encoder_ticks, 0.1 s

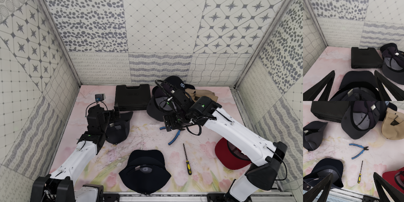R joints 48 96 102 -74 13 29, 281 -56 247, 41 12 -91, 26 -96 -1, 92. L joints -6 69 37 15 -6 -5, 395 281 215, 96 0 -30, 2 -100 7, 92. Camera -109 69 884, 63 -1 -78, 0 -100 1
2592,3138,3214,1201,2199,2382,92,1981,2831,2473,2214,1976,1989,92

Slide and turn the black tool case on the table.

2600,3162,3250,1150,2188,2401,92,1981,2831,2473,2214,1976,1989,92
